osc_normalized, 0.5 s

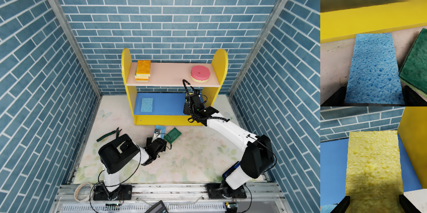R 425 -148 223, 77 -10 -63, -16 -99 -4, 62. L 310 65 13, 80 -17 -58, -22 -98 -1, 86. Camera -118 59 894, 63 -1 -77, -1 -100 0

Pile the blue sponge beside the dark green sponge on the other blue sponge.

[0.189, -0.031, -0.177, -0.003, 0.005, -0.029, 0.14, 0.001, 0.002, -0.001, -0.005, 0.003, 0.000, -0.81]
